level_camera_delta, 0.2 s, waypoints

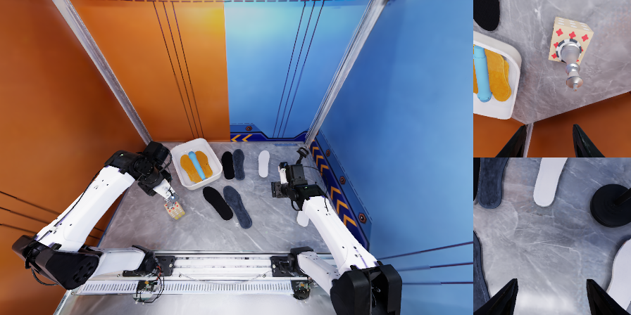R 205 636 355, -5 83 56, 100 0 10, 68. L -323 560 323, -17 95 25, -63 9 -77, 49. Camera 788, 0 76 65, 100 1 0

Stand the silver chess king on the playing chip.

R501500501499500500501 L497497503500501501500
